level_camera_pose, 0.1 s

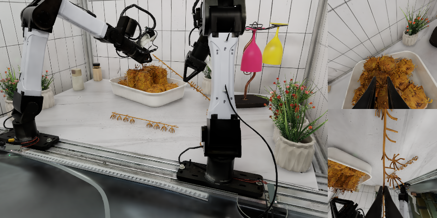R 82 230 879, -43 90 10, -7 7 -99, 3. L -72 199 1108, 53 49 69, 66 28 -70, 19. Camera 385, 0 37 93, 100 1 0
R520557470457590510493507401003 L482550527553549569566528430019

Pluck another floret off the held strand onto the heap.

R520558473457589513539531413000 L477551536549549573570528434000
